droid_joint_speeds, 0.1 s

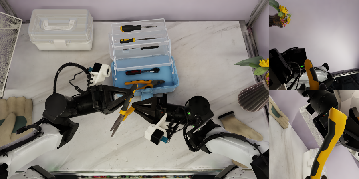R joints 33 82 23 60 -46 -66, 225 -4 214, 17 99 2, 39 -9 92, 12. L joints -31 78 29 66 48 -97, 233 19 299, 16 -96 21, -13 19 97, 13. Camera 1 4 855, 41 0 -91, 0 -100 0

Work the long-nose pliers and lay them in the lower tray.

[-0.01, 0.01, -0.01, 0.04, 0.01, 0.04, 1.00, -0.01, 0.02, -0.01, 0.05, -0.02, -0.02, 1.00]
